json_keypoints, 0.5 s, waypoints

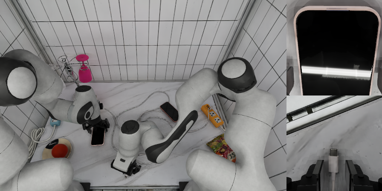R 106 37 22, -25 11 -96, 38 93 1, 23. L 332 222 15, -17 -2 -99, 7 -100 0, 85. Camera -111 -49 892, 63 0 -78, -1 -100 -1
{"right": {"points": [136.1, 24.4, 137.4, 98.3, 17.3, 21.7, 114.6, 57.2, 22.0]}, "left": {"points": [352.6, 223.5, 132.8, 335.5, 169.3, 14.8, 328.5, 273.9, 14.4]}}

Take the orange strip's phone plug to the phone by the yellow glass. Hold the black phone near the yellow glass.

{"right": {"points": [136.0, 24.5, 129.6, 102.2, 27.1, 14.1, 109.6, 45.9, 14.1]}, "left": {"points": [353.1, 223.8, 133.5, 334.4, 189.8, 15.4, 330.1, 254.6, 15.3]}}
